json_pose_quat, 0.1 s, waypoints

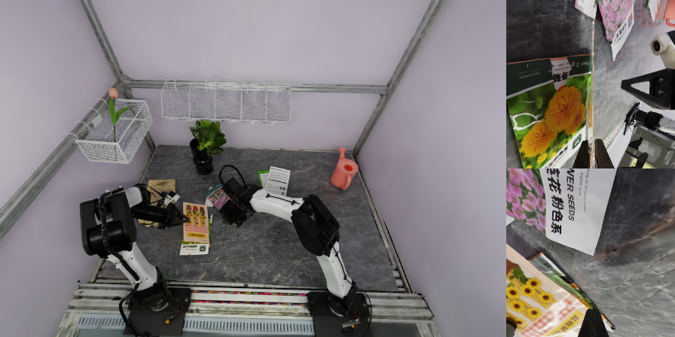R 277 112 49, -2 50 -86, -51 -75 -43, 0. L 263 265 74, 10 -80 -59, 10 -59 80, 3. Camera -127 2 867, 65 0 -76, 2 -100 2
{"right": {"position": [0.277, 0.112, 0.049], "rotation": [0.250, -0.931, 0.253, 0.078], "gripper": 0.000}, "left": {"position": [0.263, 0.265, 0.074], "rotation": [0.450, 0.890, 0.069, 0.020], "gripper": 0.003}}

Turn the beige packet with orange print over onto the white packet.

{"right": {"position": [0.276, 0.113, 0.054], "rotation": [0.251, -0.931, 0.253, 0.077]}, "left": {"position": [0.265, 0.267, 0.078], "rotation": [0.451, 0.889, 0.070, 0.028], "gripper": 0.001}}
